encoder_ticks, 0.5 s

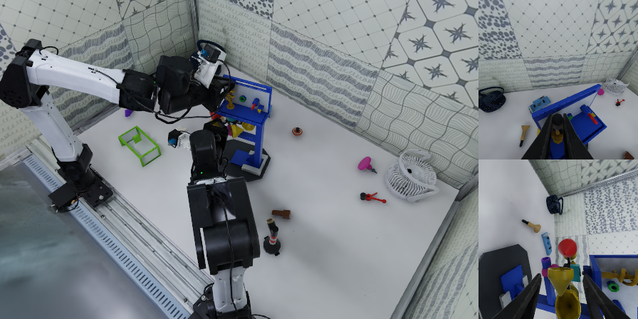R joints 53 94 42 39 17 -74, 319 41 183, 79 58 -22, 30 -5 95, 56. L joints -51 84 67 1 -41 -9, 377 40 312, 96 -13 -24, -14 -99 -1, 14. Camera -112 -423 856, 46 40 -79, 66 -75 0
2650,3116,2523,2497,2244,1202,56,1464,3006,2808,2064,1584,1943,14

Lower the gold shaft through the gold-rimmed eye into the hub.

2639,3149,2553,2495,2228,1210,57,1464,3006,2808,2064,1584,1943,0
